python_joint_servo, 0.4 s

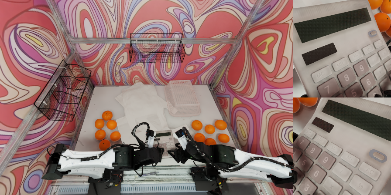R joints 77 42 39 -42 14 38, 97 -81 177, 40 62 -67, 60 -73 -32, 63. L joints -87 63 48 -34 -26 -62, 95 8 183, 48 -57 -67, -35 -82 44, 63. Camera -119 65 881, 63 -1 -77, -1 -100 0
right.servo_j([1.340, 0.727, 0.683, -0.727, 0.242, 0.669])
right.gripper.move(0.063)
left.servo_j([-1.514, 1.094, 0.844, -0.590, -0.457, -1.083])
left.gripper.move(0.063)

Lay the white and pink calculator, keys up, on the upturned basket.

right.servo_j([1.047, 0.804, 0.688, -0.514, -0.107, 0.404])
left.servo_j([-1.337, 1.123, 0.843, -0.394, -0.284, -0.887])
